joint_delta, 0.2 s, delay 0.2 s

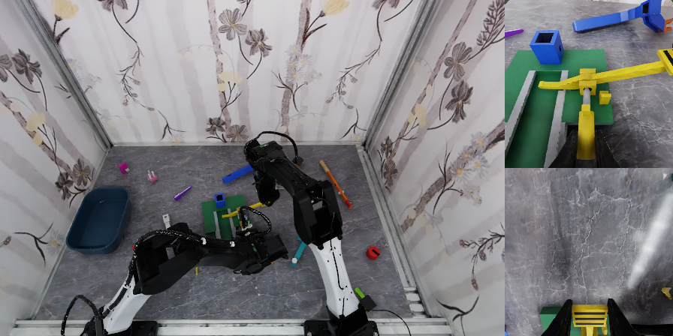R joints 26 133 119 -76 4 103, 410 -116 77, 2 -8 -100, -97 -23 0, 31. L joints -65 128 78 -24 -57 -71, 314 -32 33, 83 20 -52, 23 -97 0, 14. Camera -128 -65 903, 64 0 -77, 0 -100 0

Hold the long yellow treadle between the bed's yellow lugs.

R500500500500500500469 L503509507504500503486
